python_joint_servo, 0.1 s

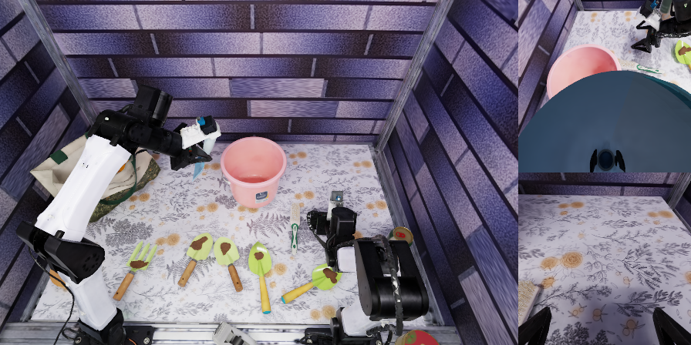R joints 1 87 20 39 4 1, 368 -314 60, 88 -8 -47, -7 -100 3, 94. L joints -24 105 127 -74 29 48, 365 58 336, 31 -64 -70, -95 -23 -20, 17. Camera -142 -85 881, 64 1 -77, 1 -100 0
right.servo_j([0.019, 1.522, 0.342, 0.685, 0.075, 0.017])
right.gripper.move(0.094)
left.servo_j([-0.420, 1.840, 2.212, -1.293, 0.498, 0.830])
left.gripper.move(0.017)

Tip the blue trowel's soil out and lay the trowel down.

left.servo_j([-0.394, 1.812, 2.115, -1.339, 0.367, 0.683])
left.gripper.move(0.000)
